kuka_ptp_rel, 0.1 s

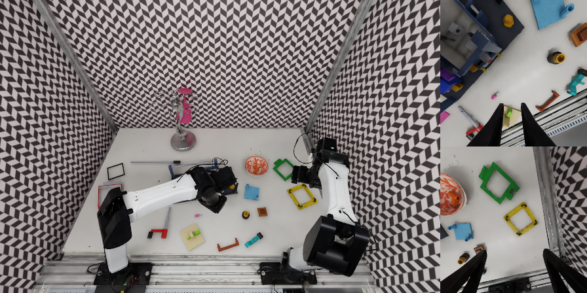R joints -19 83 75 -66 -1 -4, 288 -400 166, 25 -8 -97, -26 -97 1, 90. L joints -59 110 94 -65 -5 -24, 222 -32 112, 15 -10 -98, -56 -83 0, 27. Camera -107 -60 880, 63 0 -77, 0 -100 -1

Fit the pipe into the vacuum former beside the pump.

L: PTP_REL {A1 -1.58, A2 0.13, A3 0.24, A4 -0.47, A5 0.35, A6 1.41}
L: GRIP(26.3)
